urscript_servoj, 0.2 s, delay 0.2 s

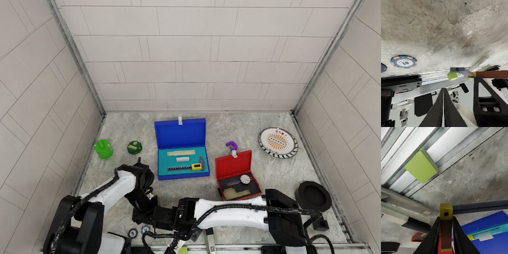R joints 81 116 89 -63 12 -64, 95 66 71, 21 -3 -98, 56 82 9, 21. L joints -14 79 40 -70 33 -28, 100 182 75, -41 -45 -80, 38 -88 30, 0. Camera -122 66 886, 65 -1 -76, -1 -100 1
servoj([1.4177, 2.0161, 1.5567, -1.1075, 0.2143, -1.1165]) # right
rq_move(195) # right
servoj([-0.2436, 1.3778, 0.7050, -1.2215, 0.5713, -0.4832]) # left
rq_move(255) # left

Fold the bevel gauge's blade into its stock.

servoj([1.4248, 1.9681, 1.5443, -1.1334, 0.2352, -1.1503]) # right
rq_move(226) # right
servoj([-0.2582, 1.3788, 0.6942, -1.2461, 0.5937, -0.4923]) # left
